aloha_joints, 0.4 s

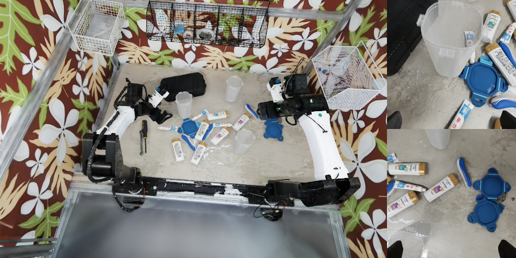R joints 8 74 82 -68 -4 -7, 299 -244 256, 48 14 -87, 29 -96 1, 94. L joints 1 81 52 -26 37 33, 340 205 138, 45 -60 -66, -73 -67 11, 94. Camera -178 43 944, 47 2 -88, 7 -100 2
[0.009, 1.412, 0.901, -0.455, 0.650, 0.568, 1.00, 0.145, 1.286, 1.439, -1.188, -0.067, -0.122, 1.00]

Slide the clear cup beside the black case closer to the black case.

[0.051, 1.544, 0.823, -0.112, 0.858, 0.702, 1.00, 0.145, 1.286, 1.439, -1.188, -0.067, -0.122, 1.00]
